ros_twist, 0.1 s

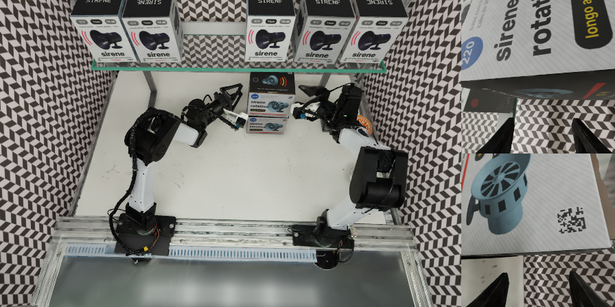R 445 -209 198, 70 67 -27, 38 -2 93, 58. L 459 11 193, 66 -72 19, 27 -2 -96, 59. Camera -172 3 919, 46 3 -89, 6 -100 0

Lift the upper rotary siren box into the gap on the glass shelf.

right_twist: {linear: {x: 0.002, y: 0.031, z: -0.001}, angular: {x: 0.01, y: -0.05, z: 0.07}}
right_gripper: {position: 0.058}
left_twist: {linear: {x: -0.031, y: -0.059, z: -0.002}, angular: {x: 0.01, y: 0.01, z: 0.25}}
left_gripper: {position: 0.058}
